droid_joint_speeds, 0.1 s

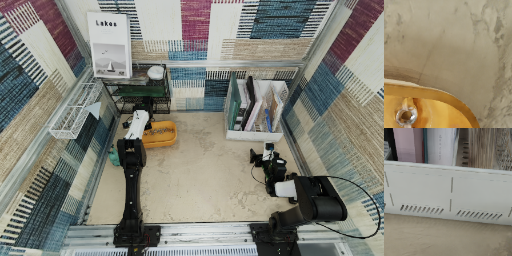R joints -2 86 13 60 -1 -3, 368 -316 98, 97 -2 -26, -1 -100 4, 89. L joints -2 144 139 -66 -24 -111, 560 360 87, 29 40 -87, 85 30 43, 22. Camera -104 64 904, 62 -1 -79, -2 -100 0

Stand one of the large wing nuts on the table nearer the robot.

[0.00, 0.00, 0.00, 0.00, 0.00, 0.00, 0.00, 0.00, 0.00, -0.06, 0.05, -0.01, 0.00, 0.76]
